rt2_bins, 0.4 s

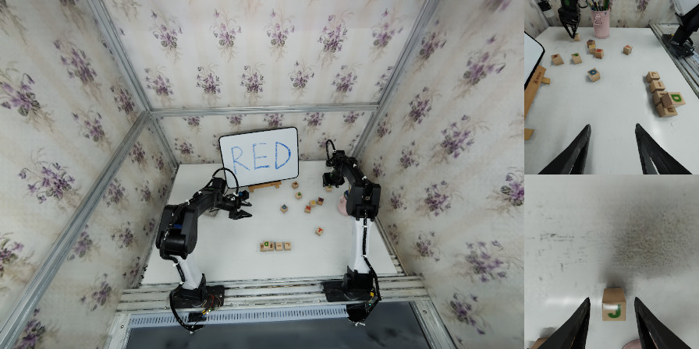R 525 -353 37, 24 1 -97, 5 -100 0, 52. L 328 97 114, -1 -86 -51, -100 0 2, 52. Camera -141 53 910, 66 -2 -76, -4 -100 0

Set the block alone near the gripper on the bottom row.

0 128 128 128 128 128 128 110 128 128 128 128 128 128 110
